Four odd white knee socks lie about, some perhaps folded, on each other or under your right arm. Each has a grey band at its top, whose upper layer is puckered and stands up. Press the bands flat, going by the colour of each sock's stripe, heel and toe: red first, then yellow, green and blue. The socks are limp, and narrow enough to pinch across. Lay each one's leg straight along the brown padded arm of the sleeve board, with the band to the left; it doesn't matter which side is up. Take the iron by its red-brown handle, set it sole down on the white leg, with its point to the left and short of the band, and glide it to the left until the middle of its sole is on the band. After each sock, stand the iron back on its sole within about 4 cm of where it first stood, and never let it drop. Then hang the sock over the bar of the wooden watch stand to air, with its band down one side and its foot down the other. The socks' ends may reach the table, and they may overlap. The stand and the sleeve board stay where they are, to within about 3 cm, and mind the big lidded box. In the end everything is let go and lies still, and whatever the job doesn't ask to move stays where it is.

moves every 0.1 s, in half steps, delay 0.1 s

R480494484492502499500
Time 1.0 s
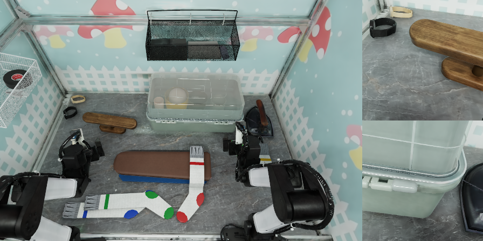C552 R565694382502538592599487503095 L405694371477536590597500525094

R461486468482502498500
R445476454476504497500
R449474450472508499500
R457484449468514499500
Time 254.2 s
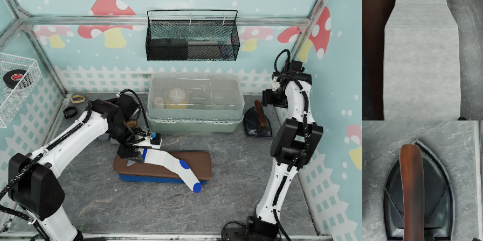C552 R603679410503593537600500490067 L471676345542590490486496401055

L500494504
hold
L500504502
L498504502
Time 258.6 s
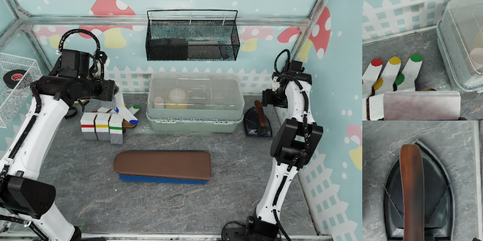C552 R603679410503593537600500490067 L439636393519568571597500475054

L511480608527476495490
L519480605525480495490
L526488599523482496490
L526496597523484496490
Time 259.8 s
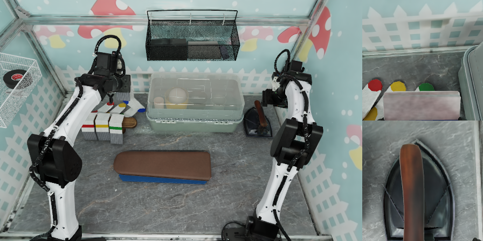C552 R603679410503593537600500490067 L443658420506567574600501492054

L518554462496498498490
L516538439496498500490
L513504435502498498490
L511486437508496497490
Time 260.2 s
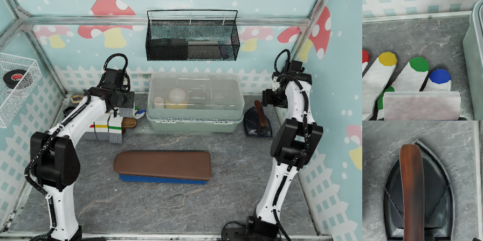C552 R603679410503593537600500490067 L445675411505576565600501491055

L509486437508496497490
L509498437504496496490
L508510439502496498490
L508518441502496498490
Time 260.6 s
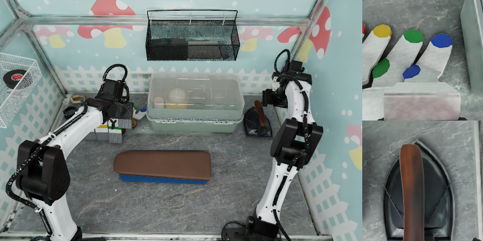C552 R603679410503593537600500490067 L445679397505579561600500491055

L507528454504496498490
L507532471506494499490
L507520489510494497490
L506516501512494497490
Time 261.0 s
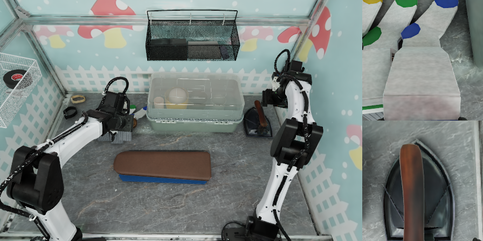C552 R603679410503593537600500490067 L445687389505582558600500491055

L505508509514496497490
L505506513516496498490
L507498513514496497490
L507500511514496499490
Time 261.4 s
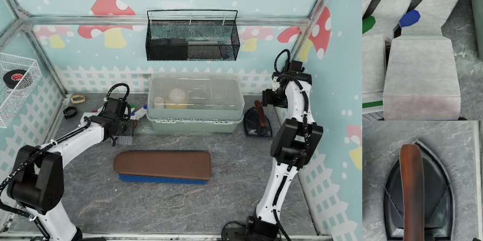C552 R603679410503593537600500490067 L445692388505581558600500492055

L507498511512496499490
L505506509510496499490
L505508509510496499490
L505508507508496499490
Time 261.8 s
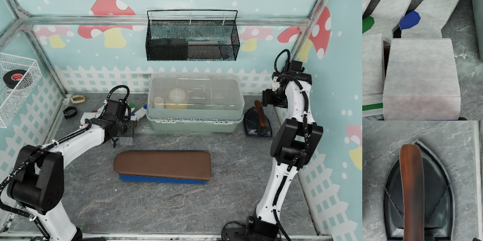C552 R603679410503593537600500490067 L445693388505580560600500492055

L505510507508496501490
L505508507508496501490
L505508507508498501490
L505506507506498501490
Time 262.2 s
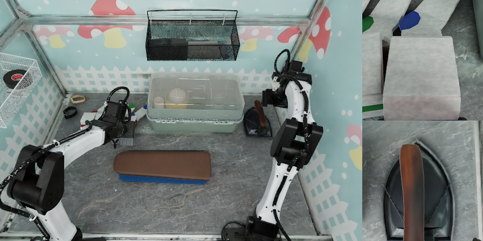C552 R603679410503593537600500490067 L445694388505579561600499493055

L505504507506498501490
L505504507506498501490
L505504507506498501490
L504504504
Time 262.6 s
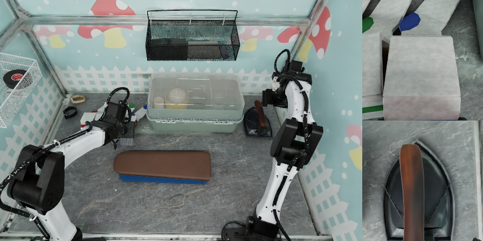C552 R603679410503593537600500490067 L445694389505578562600500493055

L504504502
L502502502
hold
hold
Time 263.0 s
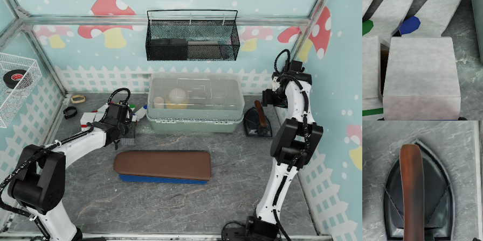C552 R603679410503593537600500490067 L446694389504577563600500493055

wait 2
L496504500
L494506499
L494506499498500500514
L494504499498500500511
L496502500498500500510
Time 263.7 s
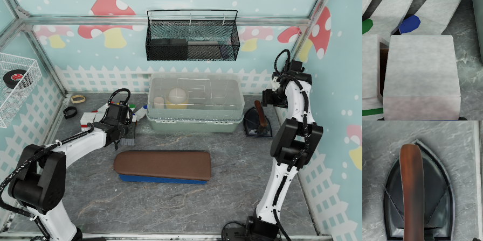C552 R603679410503593537600500490067 L446695389504578563600500493060

hold
hold
hold
hold
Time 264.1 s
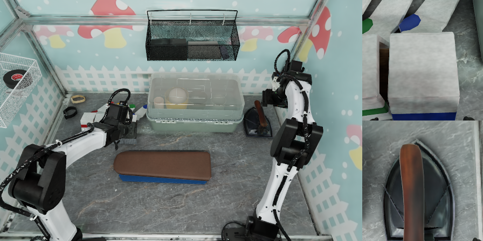C552 R603679410503593537600500490067 L446695389504578563600500493065

hold
L499488490
L498474480
L499458470
L498440462
L497430447
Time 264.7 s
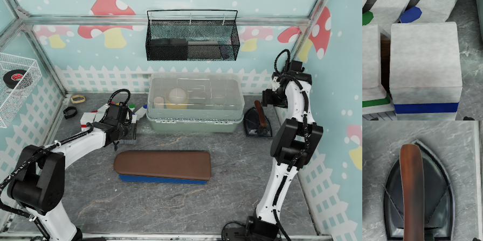C552 R603679410503593537600500490067 L445693386504579561600500493065

L497434433
L496450421502500500507
L494462419502498502507
L492476441
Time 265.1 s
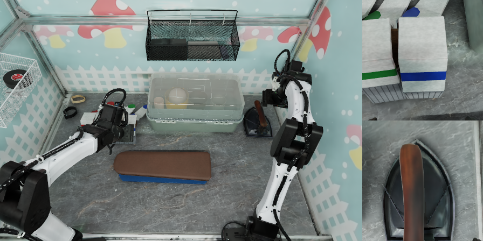C552 R603679410503593537600500490067 L445685378505578562600499492070

L491478449502496502505
L491478455502496500505
L491478451
L494476459
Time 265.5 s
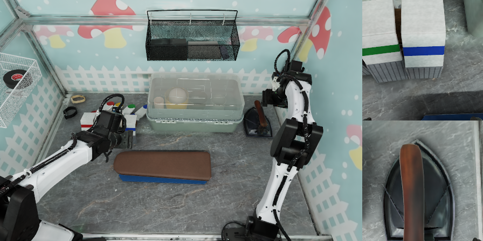C552 R603679410503593537600500490067 L444683370505579562600500493076

L495478467
L495484471
L495486471
L495484473
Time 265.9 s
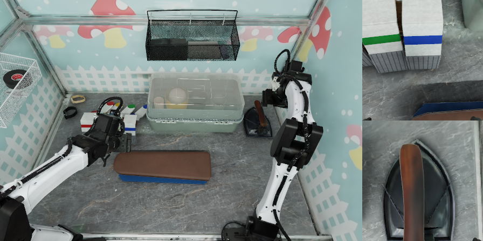C552 R603679410503593537600500490067 L444682366505578562600499493076

L495482475
L494484477
L494486479
L494486481
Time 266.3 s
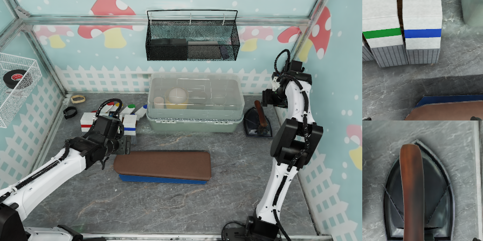C552 R603679410503593537600500490067 L444681363505578562600499493076

L494488485
L495488489
L495490491
L497490492
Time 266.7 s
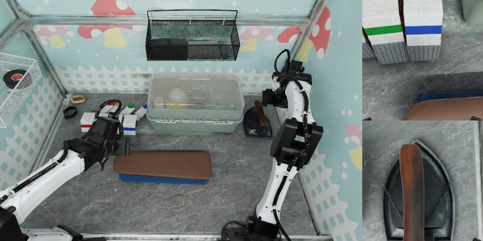C552 R603679410503593537600500490067 L444680362505578562600499493076

L497490492
L497490494
L496492498
hold
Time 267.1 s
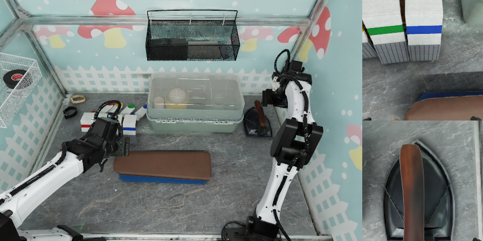C552 R603679410503593537600500490067 L444679361504578563600500493076

hold
hold
hold
hold
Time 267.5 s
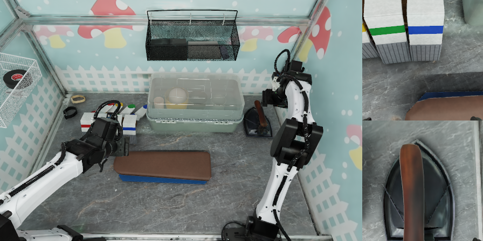C552 R603679410503593537600500490067 L443679361504577563600500494076

hold
hold
hold
hold
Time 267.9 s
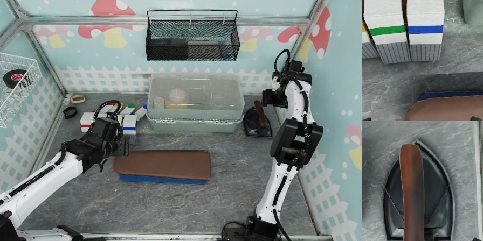C552 R603679410503593537600500490067 L443679361504577563600500494076

hold
hold
hold
hold
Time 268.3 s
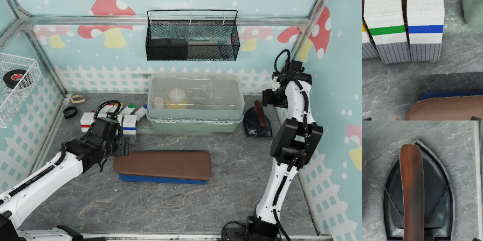C552 R603679410503593537600500490067 L443679361504577563600500494076

hold
